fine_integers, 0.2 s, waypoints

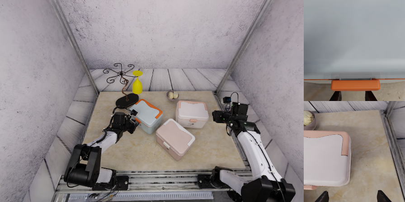R 329 -352 245, 76 -5 -65, -7 -100 0, 62. L 348 175 114, 61 -51 -61, -64 -77 0, 28. Camera -121 75 900, 65 -2 -76, -2 -100 1
32948,-35168,24457,28309,-945,12971,6154,34810,17484,11426,24223,-8688,11977,2786

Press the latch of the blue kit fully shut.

32949,-35160,24457,28317,-932,12993,6202,35599,16784,12101,24021,-8592,12206,2135
